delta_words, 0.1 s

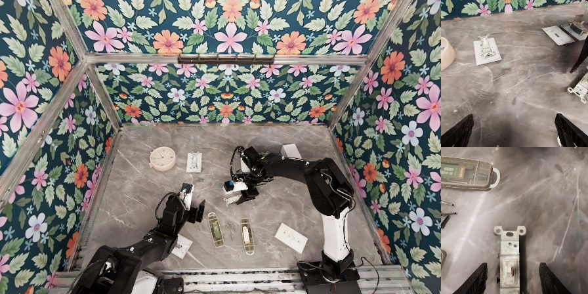R 81 890 430, -51 84 -20, -37 -1 93, 57. L -98 839 392, 29 48 83, 95 -1 -32, 91. Camera 923, 1 79 61, 100 -2 0

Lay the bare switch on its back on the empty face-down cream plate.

R right 1 down 15 near 3 tipnear 1 tipright 1 close 1 L right 0 tipaway 0 open 1
